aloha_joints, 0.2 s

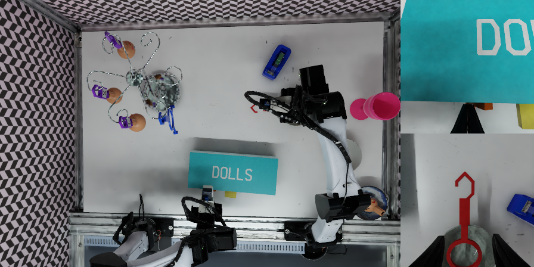R joints 8 127 122 -77 -20 -79, 441 -172 122, 4 36 -93, 100 -4 3, 56. L joints -82 85 44 -40 -40 -75, 143 66 63, 65 -4 -76, -7 -100 0, 0. Camera 377 -4 1071, -2 10 -99, -1 -100 -10
[-1.435, 1.484, 0.773, -0.694, -0.706, -1.312, 0.00, 0.147, 2.223, 2.122, -1.350, -0.352, -1.376, 0.60]

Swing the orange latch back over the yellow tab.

[-1.448, 1.536, 0.839, -0.731, -0.692, -1.335, 0.00, 0.147, 2.223, 2.122, -1.350, -0.352, -1.376, 0.60]
